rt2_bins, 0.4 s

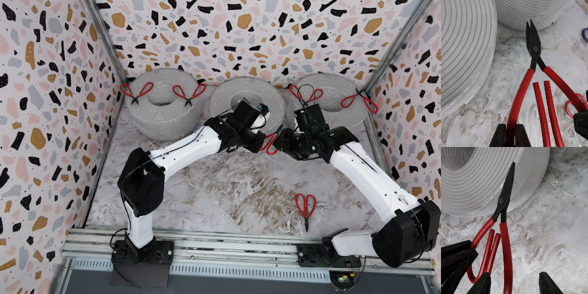R 310 -149 203, 44 32 -84, -23 -86 -45, 41. L 340 -77 188, 37 -56 -74, -63 -74 24, 9. Camera -147 48 931, 52 1 -85, 2 -100 0

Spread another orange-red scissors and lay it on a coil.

0 128 131 123 128 129 128 140 128 128 128 128 128 128 255
